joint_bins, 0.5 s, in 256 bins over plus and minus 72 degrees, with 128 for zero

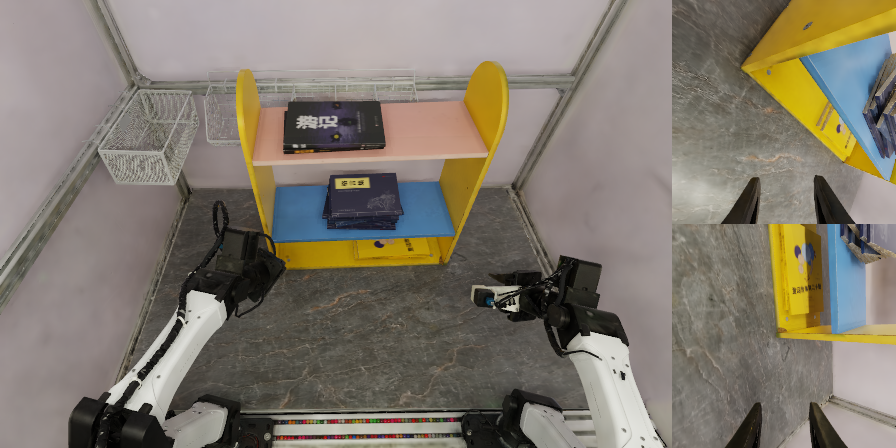R joints -16 49 40 -38 -30 -99, 263 -290 179, 71 33 -63, 68 -6 73, 34. L joints -14 65 51 -34 6 -63, 309 206 177, 61 -27 -74, 50 -60 63, 38. Camera -134 71 872, 64 -1 -77, -2 -100 0

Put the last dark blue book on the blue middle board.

128 128 128 128 128 128 94 175 109 111 122 156 151 105
